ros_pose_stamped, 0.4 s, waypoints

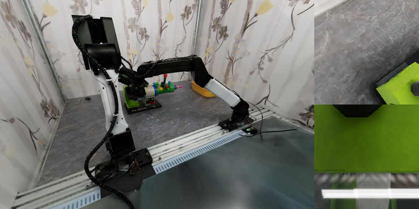R 355 164 105, 71 0 -71, 1 -100 0, 37. L 444 262 259, 54 -45 -71, -59 -80 7, 35. Camera -328 326 430, 80 -37 -48, -42 -91 0
right_pose: {position: {x: 0.3550, y: 0.1639, z: 0.1054}, orientation: {x: -0.924, y: -0.003, z: -0.381, w: 0.001}}
right_gripper: {position: 0.0371}
left_pose: {position: {x: 0.4439, y: 0.2617, z: 0.2593}, orientation: {x: 0.882, y: -0.276, z: 0.352, w: 0.147}}
left_gripper: {position: 0.0350}

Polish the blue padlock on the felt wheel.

right_pose: {position: {x: 0.3531, y: 0.1627, z: 0.1074}, orientation: {x: -0.923, y: 0.000, z: -0.385, w: 0.000}}
right_gripper: {position: 0.0000}
left_pose: {position: {x: 0.4438, y: 0.2617, z: 0.2593}, orientation: {x: 0.882, y: -0.276, z: 0.352, w: 0.147}}
left_gripper: {position: 0.0361}
